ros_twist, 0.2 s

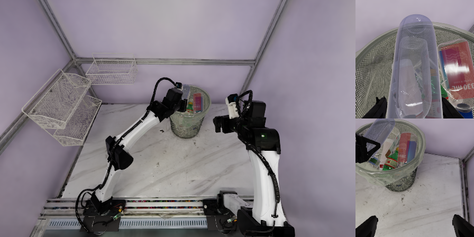R 289 -278 375, 78 16 -61, 21 -98 1, 92. L 488 -83 289, 80 -32 -51, -34 -94 6, 61. Camera -122 -56 880, 63 -2 -77, -1 -100 2

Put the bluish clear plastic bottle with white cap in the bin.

right_twist: {linear: {x: 0.000, y: 0.000, z: 0.000}, angular: {x: 0.00, y: 0.00, z: 0.00}}
right_gripper: {position: 0.092}
left_twist: {linear: {x: 0.003, y: -0.002, z: 0.009}, angular: {x: -0.03, y: -0.03, z: -0.01}}
left_gripper: {position: 0.076}
